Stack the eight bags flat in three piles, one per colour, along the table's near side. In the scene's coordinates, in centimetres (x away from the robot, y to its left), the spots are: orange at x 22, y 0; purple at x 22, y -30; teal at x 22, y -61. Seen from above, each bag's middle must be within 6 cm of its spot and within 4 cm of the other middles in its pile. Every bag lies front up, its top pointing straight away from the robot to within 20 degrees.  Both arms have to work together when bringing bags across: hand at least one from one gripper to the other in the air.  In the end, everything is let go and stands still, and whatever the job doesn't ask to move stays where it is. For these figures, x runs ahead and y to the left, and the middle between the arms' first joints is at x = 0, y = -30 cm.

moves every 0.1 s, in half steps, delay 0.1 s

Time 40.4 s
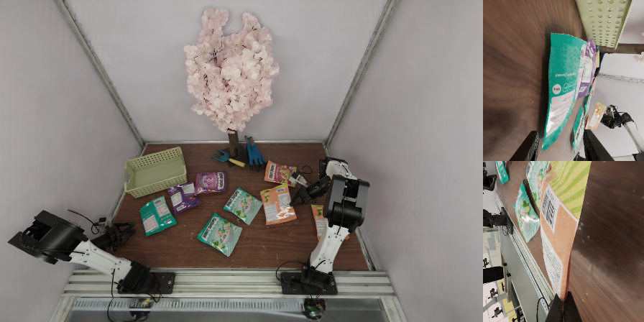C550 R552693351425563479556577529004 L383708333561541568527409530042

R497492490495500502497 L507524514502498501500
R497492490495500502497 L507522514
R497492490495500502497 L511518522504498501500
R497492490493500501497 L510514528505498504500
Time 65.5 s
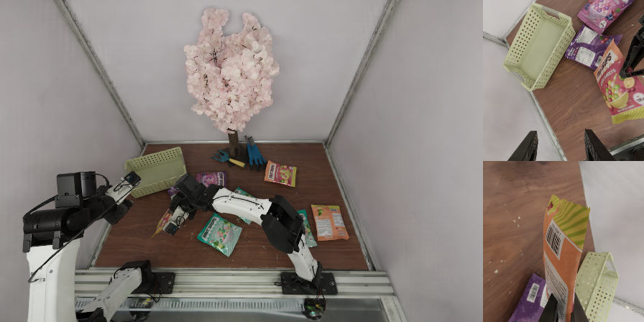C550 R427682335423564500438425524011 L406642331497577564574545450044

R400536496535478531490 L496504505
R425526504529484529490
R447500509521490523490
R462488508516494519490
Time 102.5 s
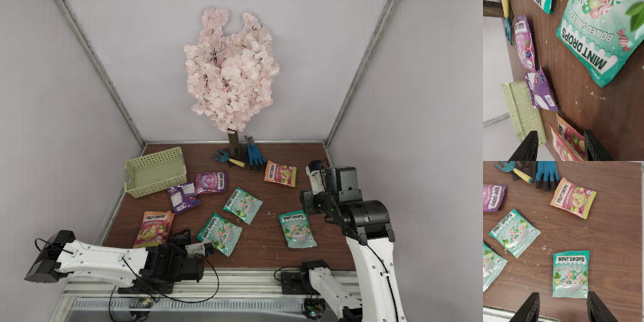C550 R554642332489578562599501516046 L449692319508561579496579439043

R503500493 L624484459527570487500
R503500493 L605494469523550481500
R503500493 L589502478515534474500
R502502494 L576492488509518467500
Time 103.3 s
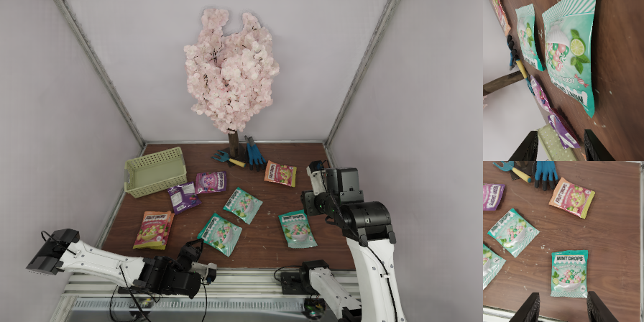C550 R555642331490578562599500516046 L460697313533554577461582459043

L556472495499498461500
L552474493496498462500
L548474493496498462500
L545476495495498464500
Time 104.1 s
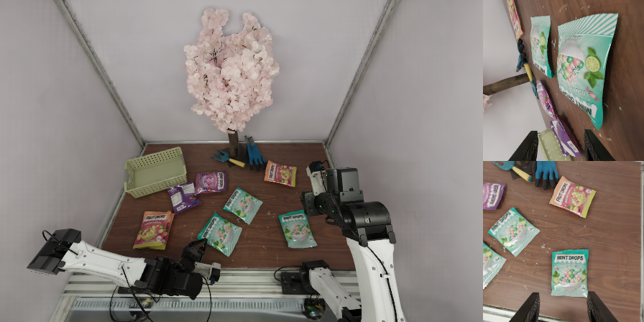C550 R555642331490578562599500516046 L465695312538550578470586460043

L516490498497500486500
L512492498497500490500
L507494499
hold
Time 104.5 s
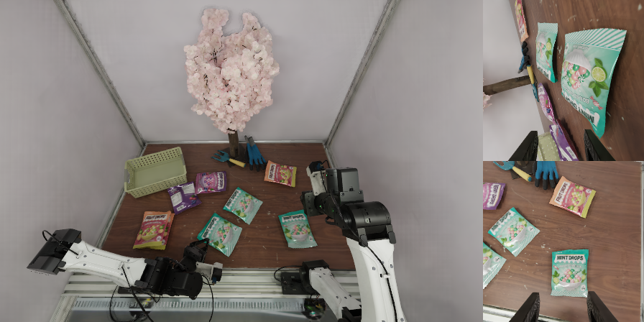C550 R555642331490578562599500516046 L467694312541548577475588459043

hold
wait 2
L509520495500506500500
L516540491500512500500
L515562491499512502500
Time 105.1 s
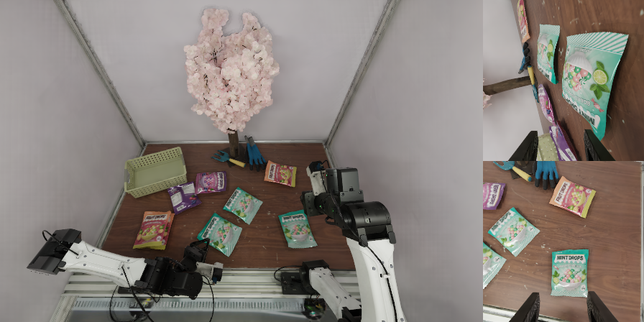C550 R555642331490578562599500516046 L468695312542547577477588459043

L512572492499510504500
L516560493498506499500
L519548497497504497500
L520532497496504494500
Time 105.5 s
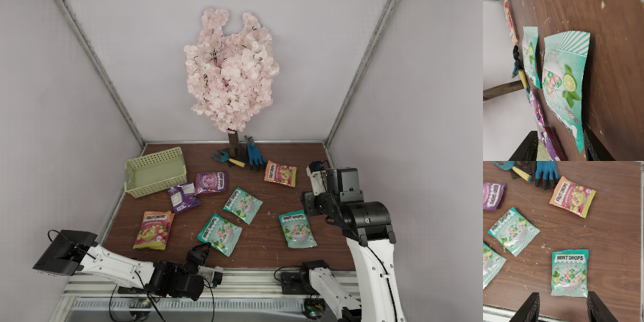C550 R555642331490578562599500516046 L467706311543548576472587460043

L518526499496504494500
L518516503497504492500
L520512504497504490500
L521510506497504492500
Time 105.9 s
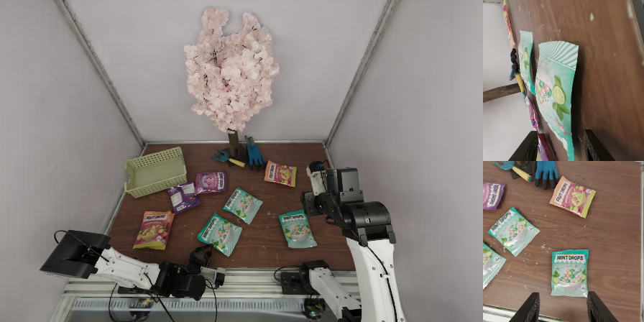C550 R555642331490578562599500516046 L469709312545548576475588460043

L521510506499504493500
L521508513
L519508516
L520506525
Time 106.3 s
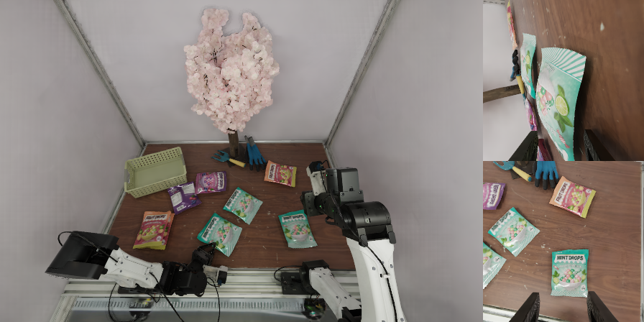C550 R555642331490578562599500516046 L472710313546546576479589459043

L521508528499506504500
L519514529499506508500
L517518526499508513500
L519512518498508510500
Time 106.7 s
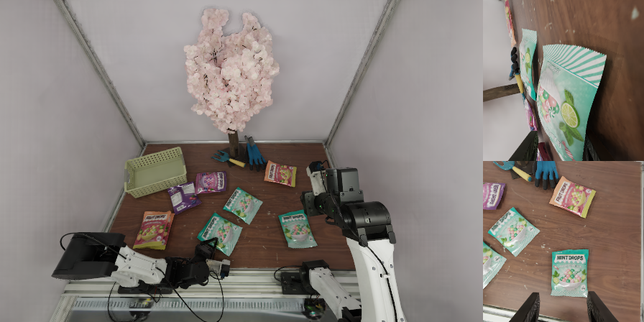C550 R555642331490578562599500516046 L473711319544547577478588459043

L522504511499510504500
L523498503500510500460
L518498499500508500460
L515496500500506500478
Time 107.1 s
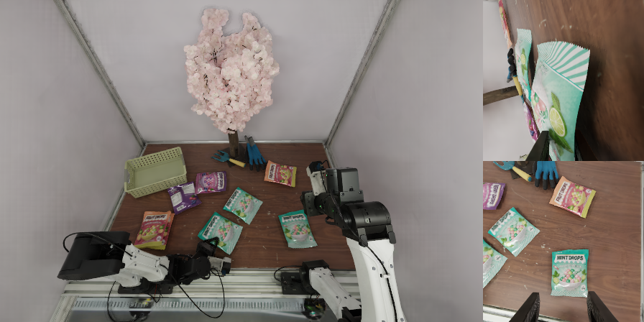C550 R555642331490578562599500516046 L474711321544547576476588459017

L508504497497506507490
L508500497497506507490
L506496496497506507490
L504484495497506507490
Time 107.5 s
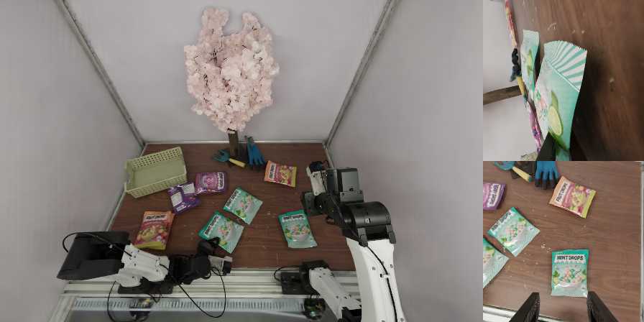C550 R555642331490578562599500516046 L475710321545546576477589460011

L503472493498506506490
L504446491499506504490
L504424491
L502422490
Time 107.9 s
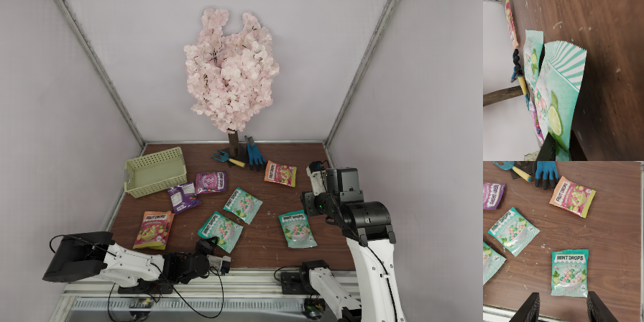C550 R555642331490578562599500516046 L474705321545548575475588459011

L499434487500502506490
L493470491498502510490
L493490497500500511490
L493498501501498507490
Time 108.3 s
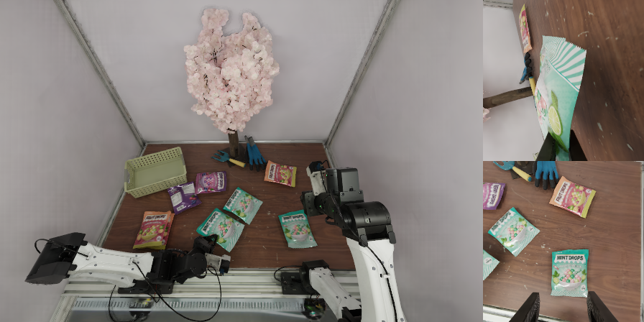C550 R555642331490578562599500516046 L474696319547548574474588459011

L502492501
L506486502
L507484503
L510484502
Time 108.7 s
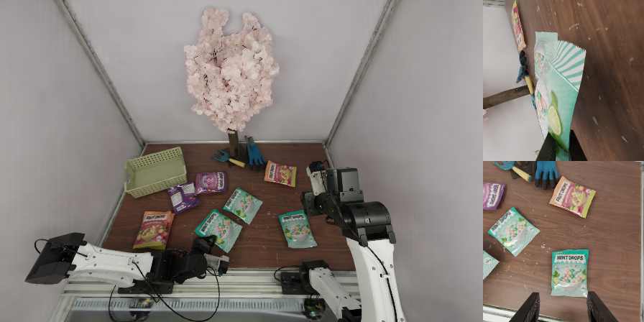C550 R555642331490578562599500516046 L473697319545550574471586459011

L508486501
L506490502
L502496501
hold
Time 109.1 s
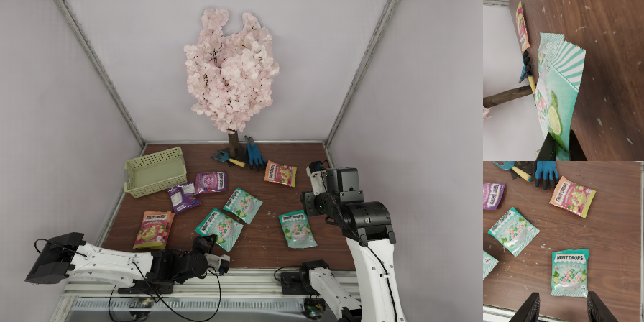C550 R555642331490578562599500516046 L474695319545549575473587459011

hold
hold
L512480503498504499490
L525460503497506501490
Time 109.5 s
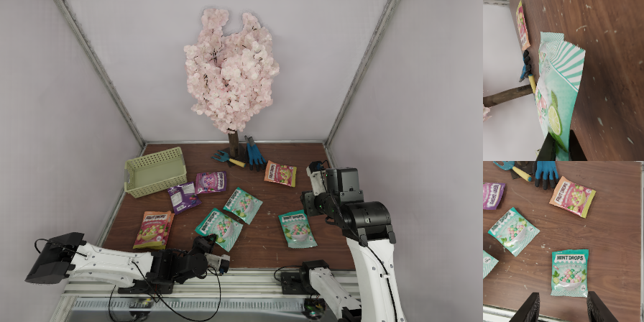C550 R555642331490578562599500516046 L474695319545549575473587459011

L563456510496520505490
L592464518494532510490
L621492525493548517490
L646502524494562515490
